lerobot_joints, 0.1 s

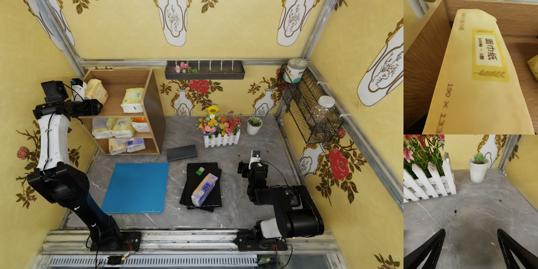R joints 5 82 13 42 11 5, 344 -311 70, 89 -12 -44, -13 -99 1, 89. L joints 20 105 118 -52 18 11, 483 434 343, 80 -2 -60, 0 -100 4, 63. Camera -136 -64 882, 64 1 -77, 0 -100 -1
{"right_j1.pos": 4.5, "right_j2.pos": 81.8, "right_j3.pos": 13.2, "right_j4.pos": 42.0, "right_j5.pos": 10.9, "right_j6.pos": 4.9, "right_grip.pos": 100, "left_j1.pos": 19.9, "left_j2.pos": 105.3, "left_j3.pos": 118.4, "left_j4.pos": -52.5, "left_j5.pos": 17.8, "left_j6.pos": 11.1, "left_grip.pos": 71}

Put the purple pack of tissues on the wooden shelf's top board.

{"right_j1.pos": 4.5, "right_j2.pos": 81.8, "right_j3.pos": 13.2, "right_j4.pos": 42.0, "right_j5.pos": 10.9, "right_j6.pos": 4.9, "right_grip.pos": 100, "left_j1.pos": 19.6, "left_j2.pos": 104.6, "left_j3.pos": 119.3, "left_j4.pos": -48.2, "left_j5.pos": 17.1, "left_j6.pos": 10.9, "left_grip.pos": 71}
